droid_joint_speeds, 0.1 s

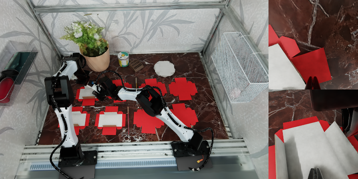R joints 49 154 116 6 -16 -9, 410 247 16, 32 79 -51, 93 -38 0, 2. L joints 1 133 109 -58 6 -71, 480 290 39, 12 -9 -99, 94 -32 14, 0. Camera -154 3 903, 54 -3 -84, -8 -100 -2

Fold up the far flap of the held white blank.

[0.00, 0.00, 0.00, 0.00, 0.00, 0.00, 0.97, 0.00, -0.03, 0.01, -0.08, 0.01, 0.00, 1.00]
